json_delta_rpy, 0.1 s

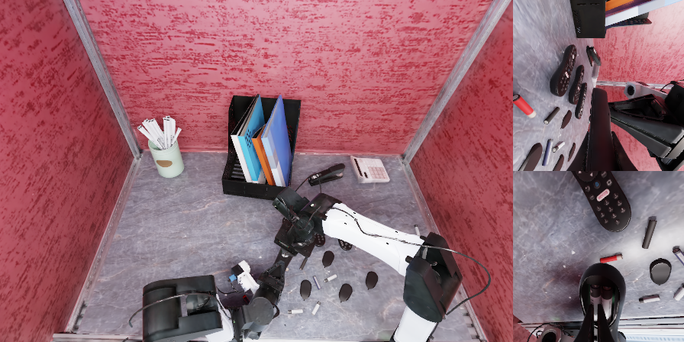R 249 -19 123, 1 23 -97, -49 -84 -21, 3. L 205 0 112, 88 -46 -13, 12 -5 99, 20. Camera -111 81 910, 65 -1 -76, -1 -100 1

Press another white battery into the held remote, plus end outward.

{"left": {"grip": 0.00}}
